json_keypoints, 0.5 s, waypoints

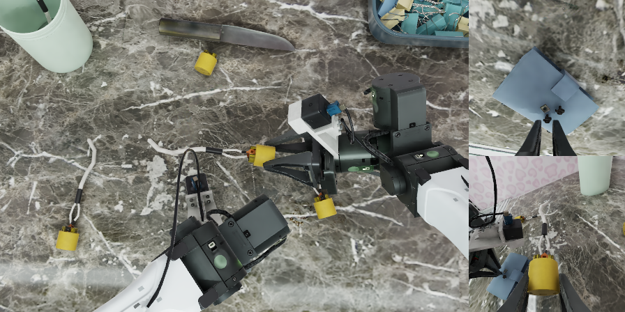R 329 -67 120, 0 95 -30, 92 -12 -38, 31. L 188 22 49, -1 0 -100, 20 -98 -1, 14. Camera 225 4 768, 16 -2 -99, -1 -100 2
{"right": {"points": [329.5, -181.6, 156.8, 305.9, -64.2, 130.2, 352.4, -70.2, 110.7]}, "left": {"points": [189.0, 21.8, 168.9, 191.2, 5.5, 48.8, 184.4, 39.0, 49.0]}}

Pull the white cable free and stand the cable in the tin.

{"right": {"points": [329.5, -181.6, 156.8, 319.9, -66.0, 124.3, 338.3, -68.4, 116.6]}, "left": {"points": [204.9, 80.2, 223.0, 229.1, 13.4, 124.7, 218.0, 42.3, 108.5]}}
